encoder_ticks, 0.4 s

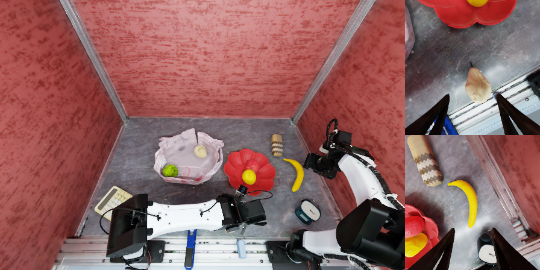R joints -23 84 68 -55 2 7, 292 -435 145, 28 -16 -95, -50 -86 0, 59. L joints -78 102 77 -52 -14 -46, 113 -56 99, 27 -16 -95, -51 -86 0, 80. Camera -51 59 798, 63 0 -77, 0 -100 1
1784,3003,2819,1420,2065,2127,59,1157,3212,2930,1456,1893,1522,80

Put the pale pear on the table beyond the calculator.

1784,3003,2819,1420,2065,2127,60,1143,3198,2888,1489,1883,1505,82
